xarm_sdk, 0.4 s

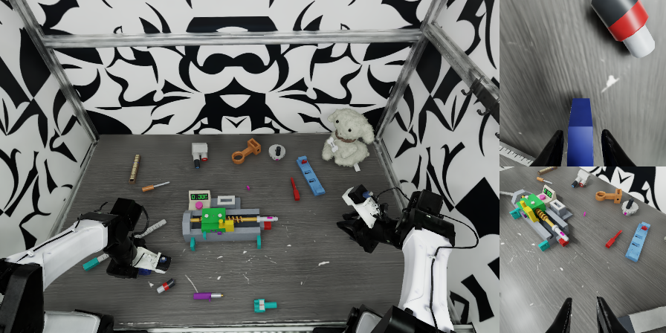R 242 -291 193, 56 58 -59, 73 -68 1, 23. L 191 271 33, 0 0 -100, -99 17 0, 34. Camera -130 -47 861, 64 -1 -77, -1 -100 0
right.set_servo_cartesian([242.5, -291.1, 193.4, 178.7, -53.6, 47.8])
right.set_gripper_position(218)
left.set_servo_cartesian([190.7, 270.6, 33.4, -179.7, -0.1, -99.8])
left.set_gripper_position(325)

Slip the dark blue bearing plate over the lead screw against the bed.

right.set_servo_cartesian([242.5, -290.9, 193.6, 178.9, -53.7, 47.7])
right.set_gripper_position(219)
left.set_servo_cartesian([191.7, 269.9, 36.6, -179.7, -0.3, -99.8])
left.set_gripper_position(0)
